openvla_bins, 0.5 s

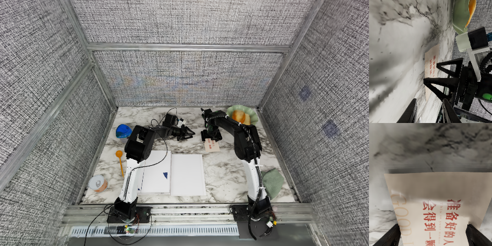R 170 120 1019, 0 63 78, 100 -6 5, 78. L 50 79 1004, 91 21 36, 41 -61 -68, 31. Camera 868, 2 -64 -77

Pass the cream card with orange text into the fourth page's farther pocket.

127 127 124 126 110 142 196 149 131 136 128 128 128 87
